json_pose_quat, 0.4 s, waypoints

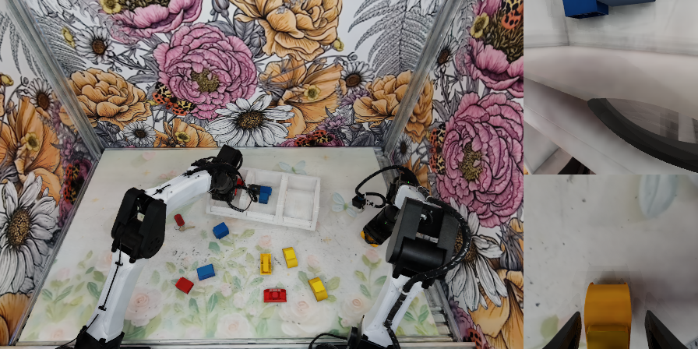R 342 -424 29, 11 10 -99, 65 -76 0, 58. L 514 39 43, 47 -10 -88, -86 16 -48, 31. Camera -146 -68 885, 65 0 -76, -1 -100 0
{"right": {"position": [0.342, -0.424, 0.029], "rotation": [0.027, -0.936, -0.345, -0.067], "gripper": 0.058}, "left": {"position": [0.514, 0.039, 0.043], "rotation": [0.154, -0.619, 0.746, -0.192], "gripper": 0.031}}

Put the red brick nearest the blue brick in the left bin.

{"right": {"position": [0.341, -0.424, 0.031], "rotation": [0.023, -0.936, -0.346, -0.065], "gripper": 0.015}, "left": {"position": [0.514, 0.040, 0.045], "rotation": [0.152, -0.619, 0.747, -0.190], "gripper": 0.058}}
